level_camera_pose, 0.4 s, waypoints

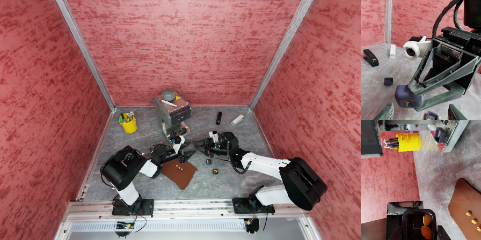R 99 706 410, -87 34 36, 32 94 -11, 30. L 66 705 395, 92 2 39, 39 -17 -90, 54. Camera 870, 1 77 64, 100 -1 0
R525677352413534536532594489030 L516676349592502539539483410054

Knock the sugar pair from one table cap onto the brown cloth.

R526674353413530539530595492019
